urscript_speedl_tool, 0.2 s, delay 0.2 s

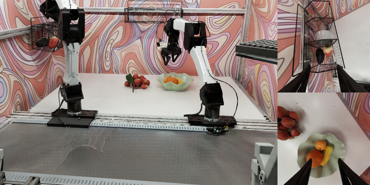R 183 348 1551, -8 95 31, 78 -14 61, 64. L -431 96 1382, -25 69 69, 84 51 -20, 64. Camera 503, 0 33 94, 100 0 0

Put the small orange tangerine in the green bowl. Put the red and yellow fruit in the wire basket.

speedl(in_tool([-0.009, -0.002, -0.002, 0.00, -0.02, 0.00]), a=5) # right
rq_move(80) # right
speedl(in_tool([-0.003, 0.002, 0.001, 0.00, 0.00, 0.00]), a=5) # left
rq_move(82) # left
